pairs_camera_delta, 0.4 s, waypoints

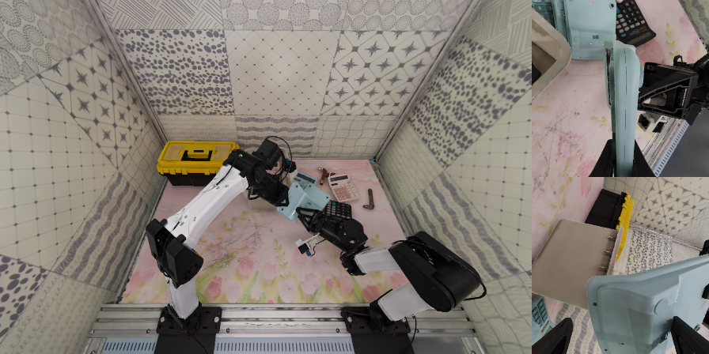R 128 136 719, -80 -47 38, -18 -41 -90, 91. L 61 84 648, 54 51 67, 64 28 -72, 15. Camera 799, 0 -63 -77

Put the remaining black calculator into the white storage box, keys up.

R: position x=+49 y=+34 z=+1 rotation rx=-9.2 ry=+5.8 rz=+4.5 grip=-6 | L: position x=+1 y=+4 z=+0 rotation rx=+0.3 ry=+0.0 rz=+1.8 grip=-15
